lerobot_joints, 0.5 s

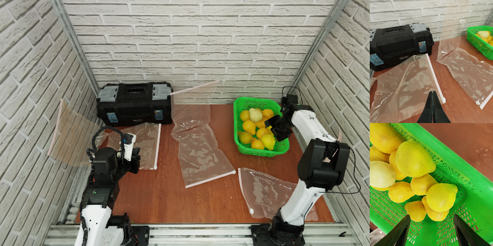R joints -10 108 92 -56 -2 53, 423 -371 129, 30 -1 -96, -85 -46 -26, 68. L joints 1 36 34 -23 19 9, 266 252 228, 86 -31 -41, -34 -94 -1, 0. Camera -127 67 883, 63 -1 -78, -1 -100 0
{"right_j1.pos": -9.7, "right_j2.pos": 108.1, "right_j3.pos": 91.8, "right_j4.pos": -56.2, "right_j5.pos": -2.3, "right_j6.pos": 53.0, "right_grip.pos": 74, "left_j1.pos": 0.6, "left_j2.pos": 36.3, "left_j3.pos": 33.8, "left_j4.pos": -23.0, "left_j5.pos": 18.6, "left_j6.pos": 9.1, "left_grip.pos": 0}

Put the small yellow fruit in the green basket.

{"right_j1.pos": -7.5, "right_j2.pos": 97.2, "right_j3.pos": 90.7, "right_j4.pos": -62.0, "right_j5.pos": -0.6, "right_j6.pos": 43.7, "right_grip.pos": 74, "left_j1.pos": 0.6, "left_j2.pos": 36.3, "left_j3.pos": 33.8, "left_j4.pos": -23.0, "left_j5.pos": 18.6, "left_j6.pos": 9.1, "left_grip.pos": 0}
